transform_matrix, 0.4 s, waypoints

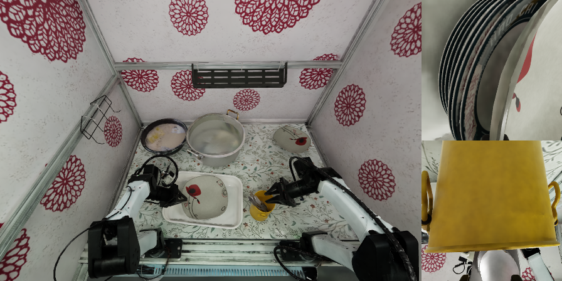R 168 -157 147, -3 75 -66, -100 1 5, 27. L 176 206 96, 8 -71 -70, 14 -69 71, 5. Camera -122 61 857, 64 3 -76, 2 -100 -2
right matrix: -0.041 -0.999 -0.029 0.168 -0.656 0.005 0.755 -0.157 -0.753 0.051 -0.656 0.147; gripper: 0.027
left matrix: 0.987 0.139 0.085 0.176 0.158 -0.687 -0.709 0.206 -0.040 0.713 -0.700 0.096; gripper: 0.005

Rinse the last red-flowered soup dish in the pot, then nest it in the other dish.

right matrix: 0.065 -0.991 0.114 0.219 -0.748 0.027 0.663 -0.226 -0.661 -0.129 -0.739 0.227
left matrix: 0.987 0.145 0.075 0.178 0.160 -0.770 -0.617 0.222 -0.032 0.621 -0.783 0.072; gripper: 0.000
